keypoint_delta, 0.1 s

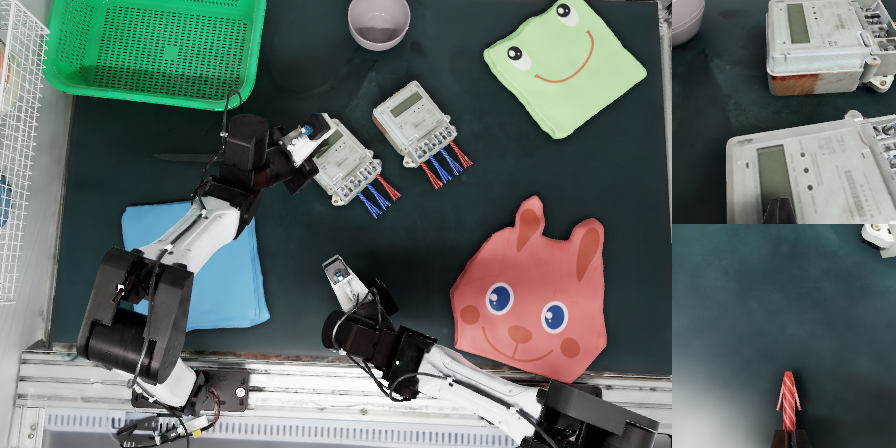R 21 915 14, -31 77 55, 84 -5 54, 5. L -28 877 256, 69 57 46, 54 2 -84, 0. Camera 940, 0 99 13, 100 0 0

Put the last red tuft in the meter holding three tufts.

R542480548470485496458488495 L499505497498505496498506496
